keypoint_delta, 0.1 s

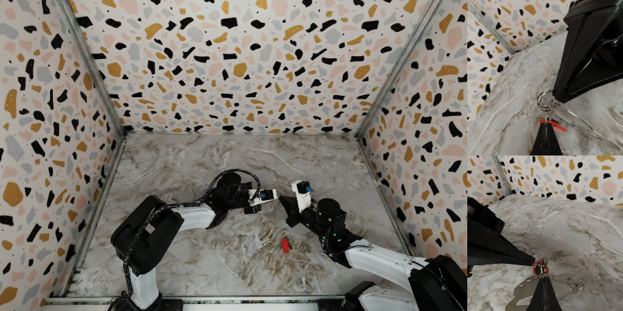R 184 737 425, -59 30 75, 81 18 57, 2. L 139 741 442, 89 31 32, 16 46 -87, 2. Camera 875, 2 77 64, 100 -2 0

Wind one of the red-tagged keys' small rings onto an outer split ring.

R500500500504501503497499498 L500499499497504506500506497
